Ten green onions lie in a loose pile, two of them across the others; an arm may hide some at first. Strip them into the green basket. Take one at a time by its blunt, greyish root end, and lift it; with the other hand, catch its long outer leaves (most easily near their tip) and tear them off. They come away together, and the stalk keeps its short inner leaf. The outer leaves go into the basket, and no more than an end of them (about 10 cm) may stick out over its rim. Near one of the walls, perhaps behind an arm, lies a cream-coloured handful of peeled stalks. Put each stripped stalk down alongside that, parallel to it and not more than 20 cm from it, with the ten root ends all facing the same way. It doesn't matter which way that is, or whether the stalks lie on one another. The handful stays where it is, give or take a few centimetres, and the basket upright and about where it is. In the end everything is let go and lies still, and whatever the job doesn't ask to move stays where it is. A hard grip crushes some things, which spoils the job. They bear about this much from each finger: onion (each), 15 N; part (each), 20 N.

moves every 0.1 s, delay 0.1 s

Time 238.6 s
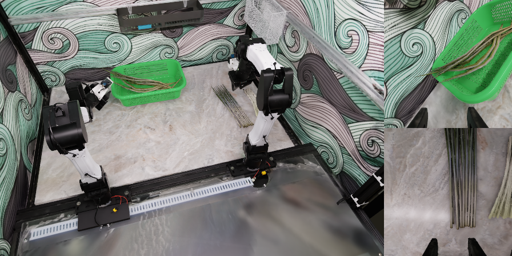C549 R552690476493598519595501533032 L404686473525524594573559465041

L499495490504503493500
L499494491504503494500
L499495490503502494500
L498496490503502494500
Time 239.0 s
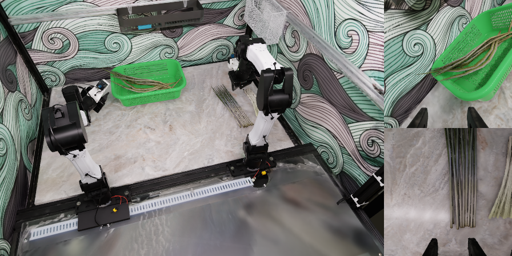C549 R552690476493598519595501533032 L403685470527521594576555466041

L500496493503502495500
L501497496502502497500
L502497498
L501498498
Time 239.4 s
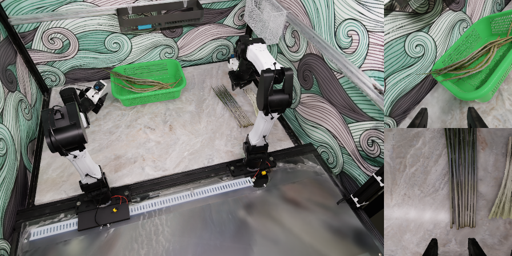C549 R552690476493598519595501533032 L403685469529518594577554466041

L500499498
L500499498
hold
hold
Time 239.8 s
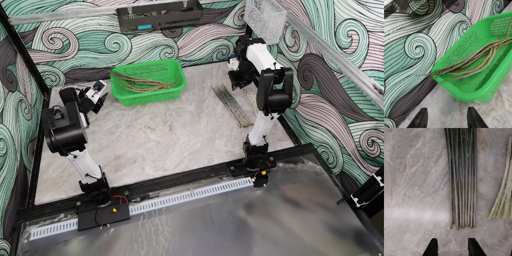C549 R552690476493598519595501533032 L403684469530518594577553466041

hold
hold
hold
hold
